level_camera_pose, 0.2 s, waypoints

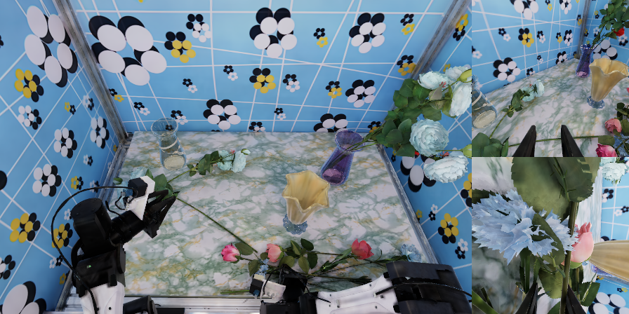R 150 845 260, -7 55 83, 15 -82 55, 25. L -168 581 357, 64 17 75, 76 0 -65, 25. Camera 888, 0 77 64, 100 0 0
R537711315493555583515418555025 L458645339564517575576500435025

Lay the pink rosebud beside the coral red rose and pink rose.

R540714314496555583509417555026 L458645339564517575576500435026
